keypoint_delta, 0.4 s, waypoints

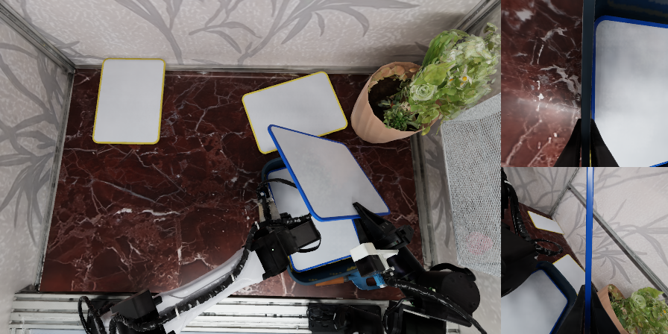R 211 537 25, -56 9 82, 57 -68 46, 5. L 69 771 6, 9 94 33, 95 -18 25, 8. Camera 828, 0 98 20, 100 0 0

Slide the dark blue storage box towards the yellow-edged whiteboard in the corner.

R500500500503496502497504497 L493498499495501497505499500
